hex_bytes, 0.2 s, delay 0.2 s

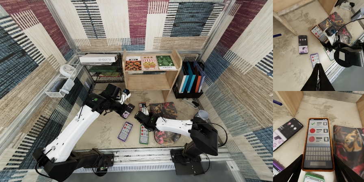R 60 722 321, -5 71 70, 99 -7 15, 70. L -79 535 281, 44 85 28, 77 -20 -60, 0. Camera 799, -1 78 63, 100 1 0

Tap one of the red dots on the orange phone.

8417D56BA93B81D70360A83F86F8667A88077A3FFF
